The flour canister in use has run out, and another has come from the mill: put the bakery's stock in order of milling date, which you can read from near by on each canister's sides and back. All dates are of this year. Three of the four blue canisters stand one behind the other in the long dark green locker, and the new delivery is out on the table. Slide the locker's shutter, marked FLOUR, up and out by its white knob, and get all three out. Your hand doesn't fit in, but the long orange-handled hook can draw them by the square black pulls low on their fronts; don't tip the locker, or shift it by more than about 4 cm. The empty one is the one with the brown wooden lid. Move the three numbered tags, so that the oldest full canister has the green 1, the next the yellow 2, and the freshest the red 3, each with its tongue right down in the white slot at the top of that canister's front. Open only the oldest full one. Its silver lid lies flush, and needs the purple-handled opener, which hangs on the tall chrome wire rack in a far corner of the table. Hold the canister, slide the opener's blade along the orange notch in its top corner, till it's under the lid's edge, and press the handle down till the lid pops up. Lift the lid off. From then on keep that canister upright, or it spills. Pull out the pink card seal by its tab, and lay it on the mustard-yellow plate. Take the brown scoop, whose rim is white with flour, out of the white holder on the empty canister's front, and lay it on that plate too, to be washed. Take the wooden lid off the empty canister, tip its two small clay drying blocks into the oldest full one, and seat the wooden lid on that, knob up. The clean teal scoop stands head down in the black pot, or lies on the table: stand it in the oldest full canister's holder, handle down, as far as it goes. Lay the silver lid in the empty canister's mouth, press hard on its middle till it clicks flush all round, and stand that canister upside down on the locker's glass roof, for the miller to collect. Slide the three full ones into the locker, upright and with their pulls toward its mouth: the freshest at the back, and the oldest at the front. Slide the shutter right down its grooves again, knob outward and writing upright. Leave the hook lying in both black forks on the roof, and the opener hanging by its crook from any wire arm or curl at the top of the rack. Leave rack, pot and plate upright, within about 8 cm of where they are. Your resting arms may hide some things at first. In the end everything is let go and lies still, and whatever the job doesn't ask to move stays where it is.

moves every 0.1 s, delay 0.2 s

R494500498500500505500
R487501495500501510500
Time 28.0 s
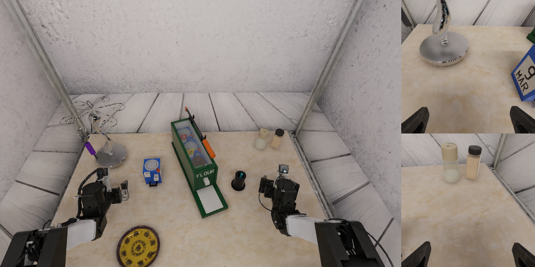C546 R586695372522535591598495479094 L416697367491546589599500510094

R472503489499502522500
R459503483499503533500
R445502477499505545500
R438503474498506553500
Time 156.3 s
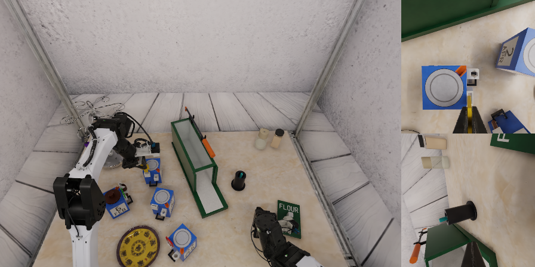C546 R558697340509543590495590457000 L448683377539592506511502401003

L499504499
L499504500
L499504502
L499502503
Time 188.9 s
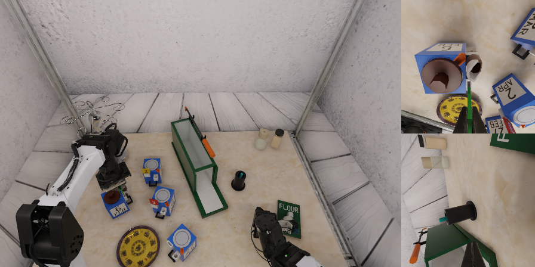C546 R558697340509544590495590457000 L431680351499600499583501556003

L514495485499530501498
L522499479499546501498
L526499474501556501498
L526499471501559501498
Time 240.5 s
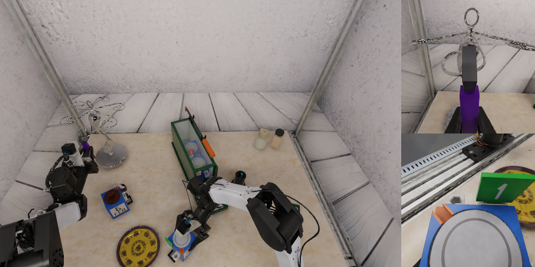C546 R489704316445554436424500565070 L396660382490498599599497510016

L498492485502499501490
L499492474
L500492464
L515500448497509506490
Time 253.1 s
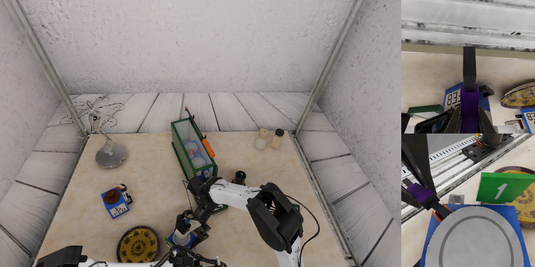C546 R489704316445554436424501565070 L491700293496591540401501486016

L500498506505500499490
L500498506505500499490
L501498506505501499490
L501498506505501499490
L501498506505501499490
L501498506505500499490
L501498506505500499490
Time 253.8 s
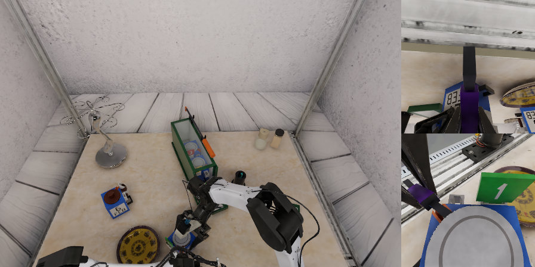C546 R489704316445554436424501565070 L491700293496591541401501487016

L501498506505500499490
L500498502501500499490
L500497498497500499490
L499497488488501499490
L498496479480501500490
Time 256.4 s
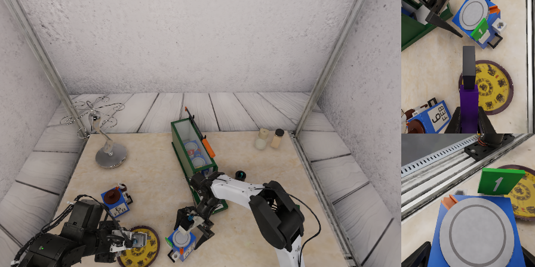C546 R493699321446555436423499564093 L447675310543579544519540410016

R524473504508488488500 L468446564530473461490
R521471498516483483500 L460441568534472461490
R519471494522479479500 L454436570538471462490
R510477489525478478488 L448427569543469463490
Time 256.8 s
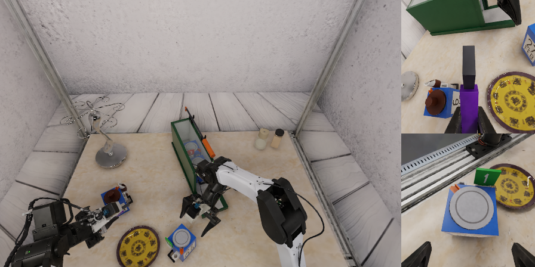C546 R497690327453564439419497559093 L432670326541554574567537436016

R503480489528478480488 L443418567547467465490
R499484489529479481493 L432413565551461463490
R498486491530480482500 L420412564554454459490
R498491495530482483500 L421426564548455463490
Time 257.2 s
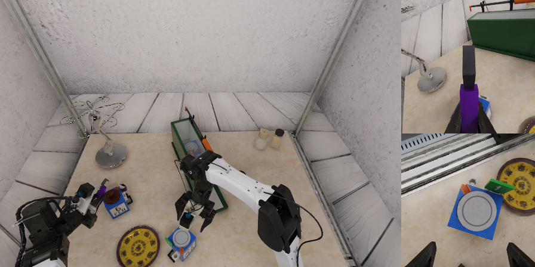C546 R494684323479585452407497536081 L419665342528528592590525465016

R499497500530484484500 L426437564543457466490
R497500497520489490500 L443449563536466474490
R492500494511494496500 L462456559530476483490
R493498498505498500500 L478450551527485492490
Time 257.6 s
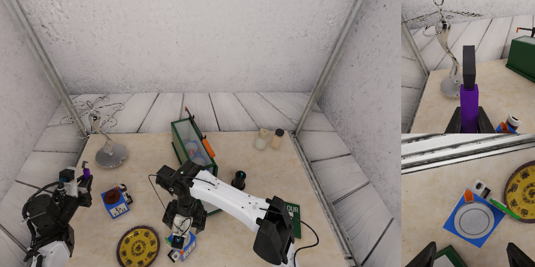C546 R489683318498597475401502514081 L401667359499513599600503501016

R495497502503501501500 L488432541527492501490
R497497504503502501500 L497434533523498506490
R498498504502502501500 L505456527514502507490
R498498503 L508468516510504506490
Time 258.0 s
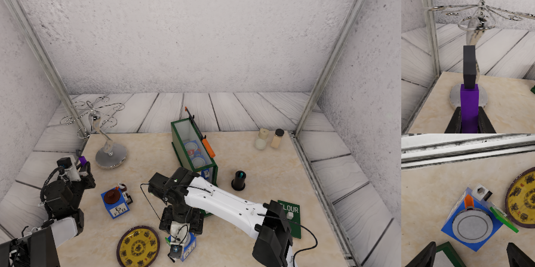C546 R488683316500597478401502511081 L394667374486506599599493515016

R498498503 L509470510510504506490
R498498503 L508467506511503506490
R498498502 L508464506512503507490
L508464505512503507490
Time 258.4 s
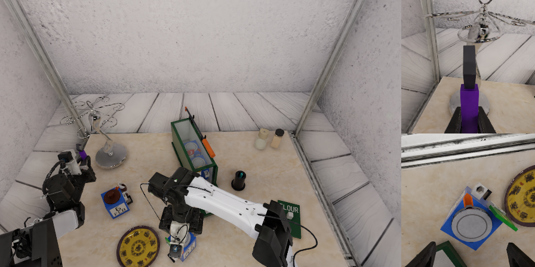C546 R488683317499598478401502512081 L394668377486508599599493515016

L508464505512503506490
L507467504511503506490
L505472502510502504490
L503480500507501503490
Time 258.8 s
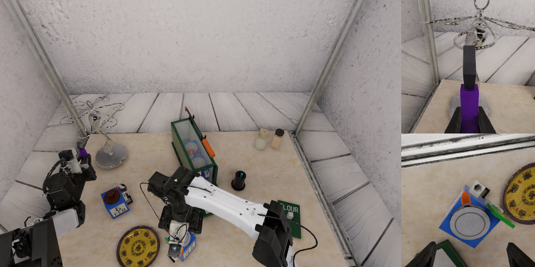C546 R487682317498598479401501513081 L395664378487503599599495513016

L502487499505501502490
L501492499503501501490
L501495499
L501497499
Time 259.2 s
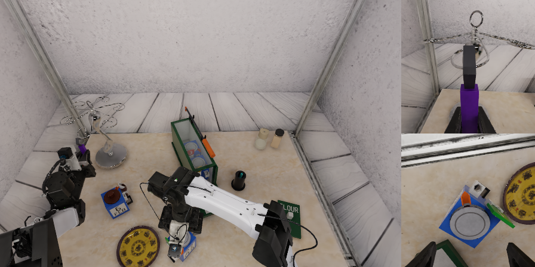C546 R487682317498598479401501513081 L395660378488497599599498512015

hold
hold
hold
hold
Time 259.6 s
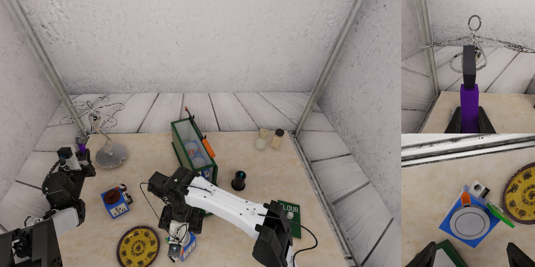C546 R487682317498598479401501513081 L396659378488496599599498512015

L499502500
L499502500
L499502500
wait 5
R500504500500500500490 L500502504
R499507500501500501490 L500502507
R498513500501499501494 L499502511
R498518499501499501500 L499506515498501499490
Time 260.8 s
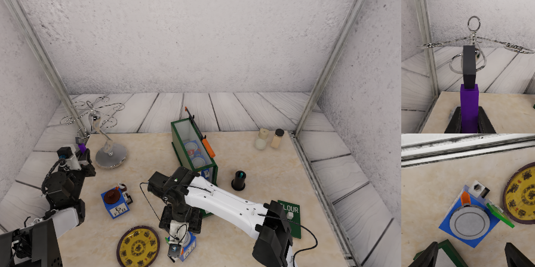C546 R487682317498598479401500513072 L396658378489495599599498511015

R499516499 L500513517497501499490
R499512498 L500518517496501499490
R500508498 L501521515495501498490
R501505497501499501500 L501521514495501498490
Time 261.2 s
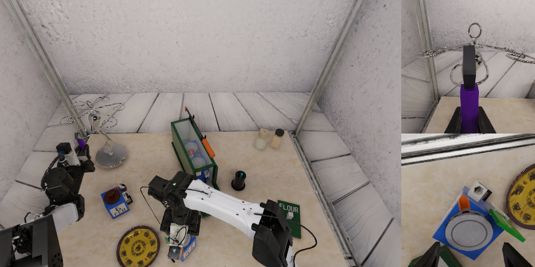C546 R487689317499598479401502513072 L395657382489495599599498511015

R501503498 L502521512495501498490
R500502498502500502500 L502523510495501498490
R502503497501500501500 L502525506494501498490
R505504495500500500500 L502527504494501498490
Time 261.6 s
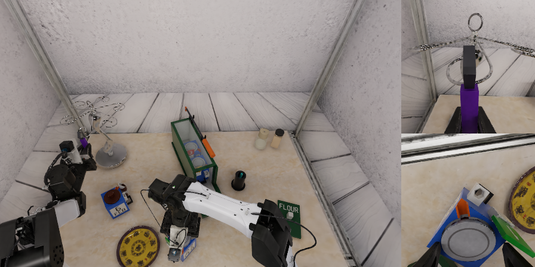C546 R486691317499598479401501512072 L395659385490497599599498510015

R505504495 L502524502494501498490
R505504495 L502524502495501498490
R504504495 L502522501495500498490
R504504495 L502521501495500498490
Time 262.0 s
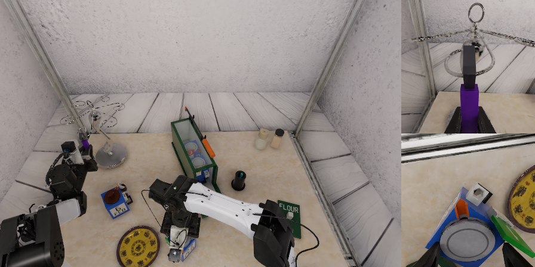C546 R486691317497598480401500512072 L395662386490499600599497510015

R504504495 L502519501496500499490
R504504495 L502519501496500499490
R504504495 L502519500496500499490
R504504495 L502519500496500499490
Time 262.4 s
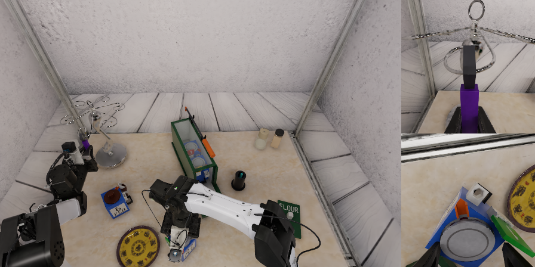C546 R487691317496598481401499512071 L395663386490500600599497510015

R504504495 L502517500496500499490
R504504495498500498500 L501511499
R504504495498500498500 L500505499
R504504495498500497500 L501505499
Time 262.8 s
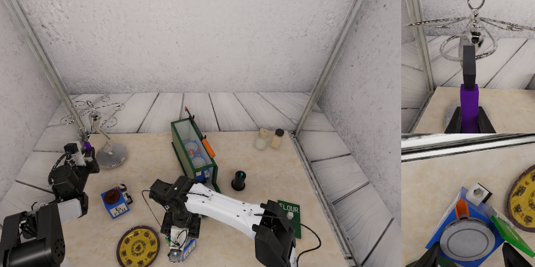C546 R487691317496598481401499512071 L395666386491502600599496509016

R504504495498500497500 L500505500
R504504495498500497500 L500504500
R504504495498500498500 L500504500
R504504495498500498500 L500504500
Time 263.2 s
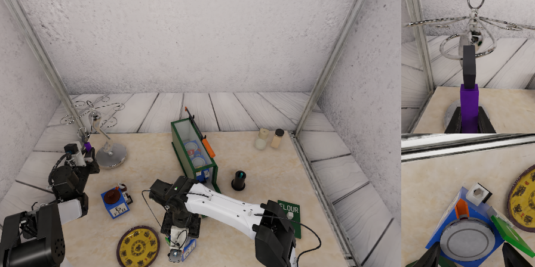C546 R487691317496598481401499512071 L395666386490502600599496510016

R504504495498500498500 L500504500
R504504495498500497500 L500504500
R504504495498500497500 L500504500
R504504495498500498500 L500504500
R504504495498500498500 L500504500
R504504495498500498500 L500503500
R504504495498500498500 L500503500
R504504495498500497500 L500503500
R504504495498500497500 L500503500
R504504495498500498500 L500503500
R504504495498500498500 L500503500
R505503495497500497500 L500503500499500499526
R505502494497500497500 L500503500499500499526
R504502494497500497500 L500502500500500500521
R504502495498500498500 L500490500504500501500
R504502495498500498500 L500483501506500502500
R504502495498500498500 L500482501506500502500
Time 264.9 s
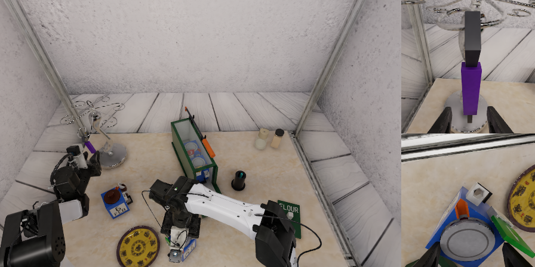C546 R487691317496598481401499512071 L395672386491509599599495510040

R504502495498500498500 L500482496506500502500
R504502495498500498500 L500484492506500501500
R504502495498500498500 L501485480505500501500
R504502495498500498500 L501487469504501501500
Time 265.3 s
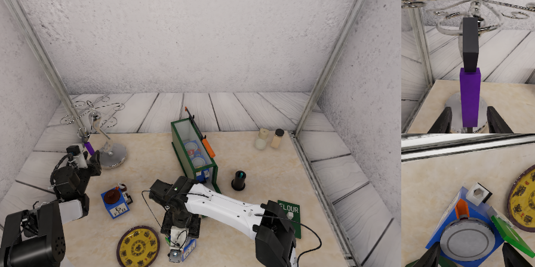C546 R487691317496598481401499512071 L395670386491507599599495510040

R504502495498500498500 L502486462504501501500
R504502495498500498500 L501485460504502501500
R504502495498500498500 L498488467503500501500
R504502495498500498500 L497490474
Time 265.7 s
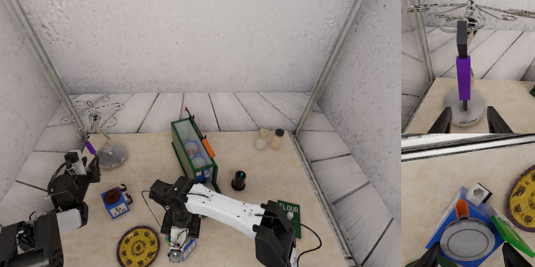C546 R487691317496598481401499512071 L398670375491506599599495509040

R504502495498500498500 L497493485
R504502495498500498500 L497497492
R504502495498500498500 L497498496
R504502495498500498500 L498499496
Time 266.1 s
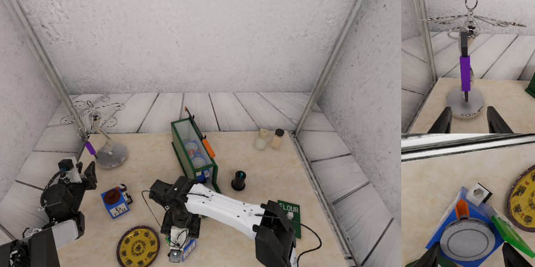C546 R487691317496598481401499512071 L398667370491504600600496509040

R504502495498500498500 L497499496
R504502495498500498500 L497499496
R504502495498500498500 L497498497
R504502495498500498500 L499497498
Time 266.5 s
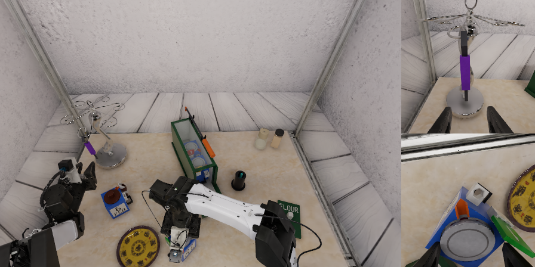C546 R487691317496598481401499512071 L397668369491504600600496509040

R504502495498500498500
R504502495498500498500
R504502495498500498500 L500502500
R504502495498500498500 L500502500
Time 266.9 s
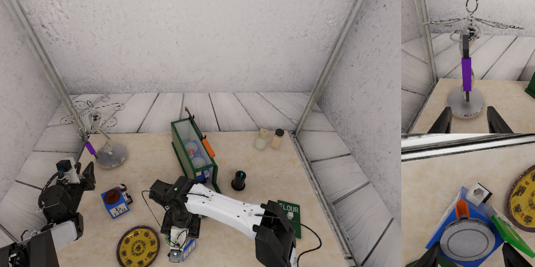C546 R487691317496598481401499512071 L397666369492503600600496509040

R504502495498500498500
R504502495498500498500
R504502495498500498500
R504502495498500498500
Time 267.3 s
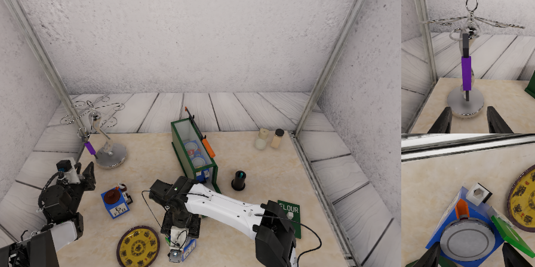C546 R487691317497598481401499512071 L397667369492504600600496509040

R504502495498500498500
R504500494
R504498494
R504497494498500499500
R504495493
R504496495
R503496496
R502498497
R502499497
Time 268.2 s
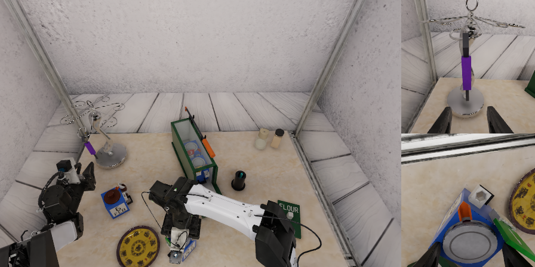C546 R487691316498598481401500511071 L397667369492504600600496509040

R502501497498500499500
R502502497
R502502497
R502502497
R502502497
R502502497
R502502497
R502502498
R502502497
R502502497
R502502497498500499460
R502502497498500499460
R500503499499500500460
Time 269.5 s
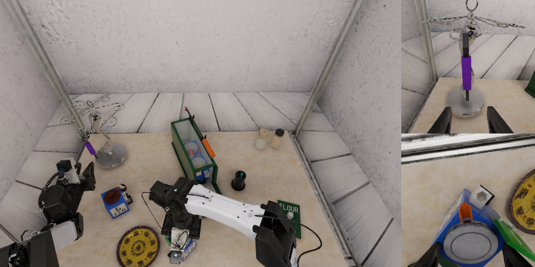C546 R488691315499598480401501512059 L397667369492504600600496509040

R499502500499500500460
R499502500499500500460
hold
hold
